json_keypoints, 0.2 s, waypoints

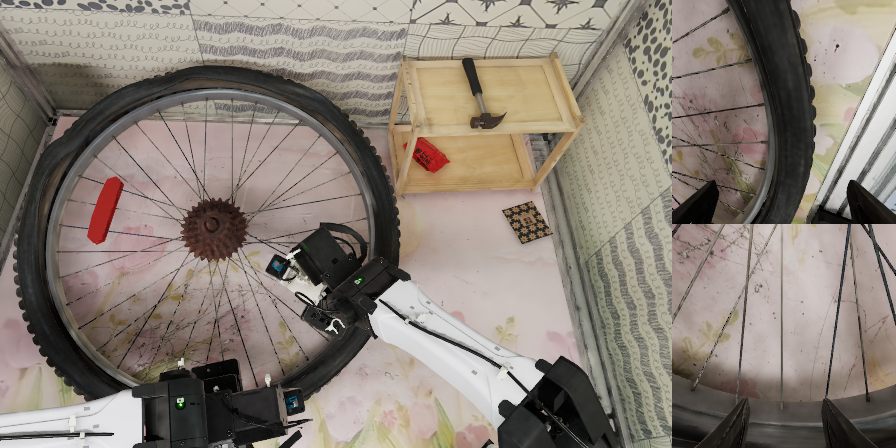R 273 -66 114, 29 17 -94, 87 -44 19, 54. L 98 72 117, 24 -3 -97, -95 -22 -23, 93. Camera 5 -56 881, 48 -3 -88, 2 -100 4
{"right": {"points": [237.7, -87.1, 227.2, 240.6, -49.7, 107.3, 305.5, -82.7, 121.5]}, "left": {"points": [69.3, 76.4, 233.7, 44.6, 59.9, 104.5, 151.8, 84.5, 130.2]}}

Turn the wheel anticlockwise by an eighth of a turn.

{"right": {"points": [236.2, -87.0, 224.0, 236.3, -51.1, 103.5, 302.3, -84.4, 117.0]}, "left": {"points": [68.5, 78.8, 232.7, 43.9, 65.0, 103.1, 151.2, 88.5, 129.4]}}
